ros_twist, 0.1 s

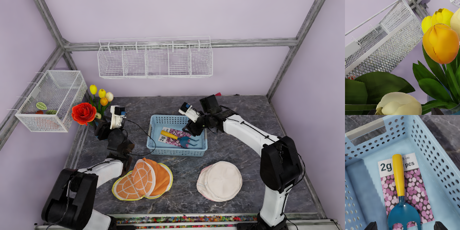R 426 -25 154, 35 60 -72, 85 -52 -2, 51. L 386 350 272, 70 71 11, 60 -49 -63, 50. Camera -101 49 892, 63 0 -78, -2 -100 -1

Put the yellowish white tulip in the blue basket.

right_twist: {linear: {x: -0.006, y: -0.001, z: -0.001}, angular: {x: 0.00, y: 0.00, z: 0.00}}
right_gripper: {position: 0.052}
left_twist: {linear: {x: 0.000, y: 0.000, z: 0.000}, angular: {x: 0.00, y: -0.04, z: 0.00}}
left_gripper: {position: 0.051}
